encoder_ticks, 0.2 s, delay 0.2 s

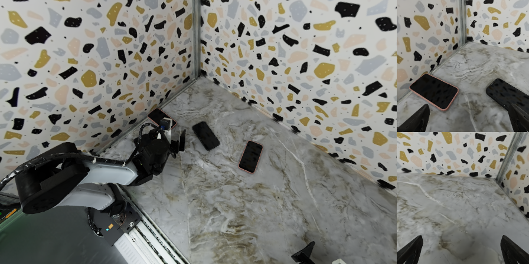R joints 6 78 10 52 12 -3, 341 -307 118, 96 -11 -25, -9 -99 11, 93. L joints -11 80 15 46 -39 -11, 339 346 126, 84 48 -25, 49 -87 -1, 93. Camera 120 2 769, 38 35 -86, 67 -74 0
2118,2935,2158,2645,2181,2013,93,1922,2959,2220,2569,1605,1928,93

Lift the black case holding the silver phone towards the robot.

2201,2753,2167,2329,2158,1985,93,1869,3033,2443,2161,1515,1660,93
